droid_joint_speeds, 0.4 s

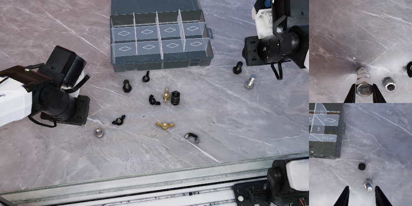R joints -1 72 52 -34 0 -1, 327 -308 134, 58 -1 -82, 0 -100 0, 40. L joints -33 83 50 -40 -4 -17, 251 157 55, 27 -8 -96, -26 -96 0, 28. Camera -101 6 706, 48 -7 -87, -14 -99 0

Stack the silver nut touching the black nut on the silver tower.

[0.00, 0.00, 0.00, 0.00, 0.00, 0.00, 0.58, -0.02, -0.08, 0.21, -0.31, 0.00, 0.02, 0.58]
